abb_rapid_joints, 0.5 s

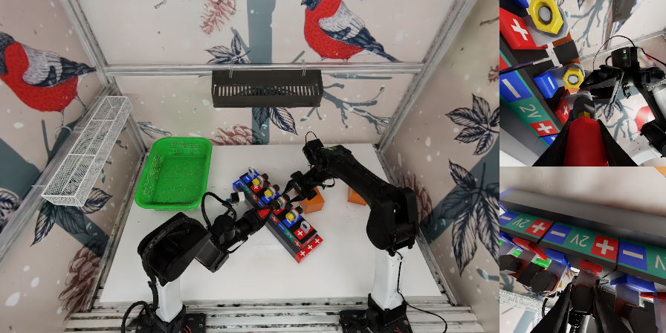R joints 20 117 103 -66 -39 69, 365 -66 139, -11 63 -77, -75 -56 -35, 26. L joints -37 106 27 79 17 -71, 316 2 138, 59 -81 -2, -23 -19 95, 32. Camera -111 72 887, 64 -1 -77, -2 -100 0
T_ROB_R: MoveAbsJ [19.9,117.4,102.6,-66.4,-39.3,68.8], vmax, fine, tool0;
T_ROB_R: g_MoveTo 26.4;
T_ROB_L: MoveAbsJ [-37.0,106.0,26.7,79.5,16.7,-71.5], vmax, fine, tool0;
T_ROB_L: g_MoveTo 31.8;

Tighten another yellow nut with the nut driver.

T_ROB_R: MoveAbsJ [19.9,117.4,102.6,-66.4,-39.2,68.8], vmax, fine, tool0;
T_ROB_R: g_MoveTo 0.0;
T_ROB_L: MoveAbsJ [-37.9,107.8,28.6,79.6,14.9,-25.1], vmax, fine, tool0;
T_ROB_L: g_MoveTo 0.0;
